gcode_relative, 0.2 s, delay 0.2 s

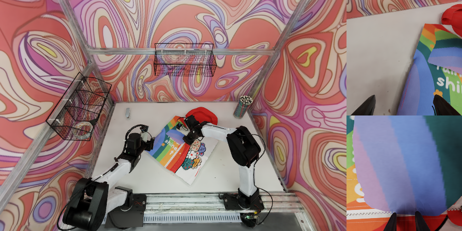R 364 -32 27, 22 27 -94, 77 -64 0, 21. L 333 211 122, 83 -27 -49, -31 -95 0, 66. Camera -126 66 878, 64 -1 -77, -1 -100 0

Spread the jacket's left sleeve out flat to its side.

T1 G91 G1 X-0.2 Y-0.2 Z-0.3 A0.0 B0.0 C0.0 S12.4
T2 G91 G1 X0.0 Y0.0 Z0.0 A0.0 B0.0 C0.0 S66.8
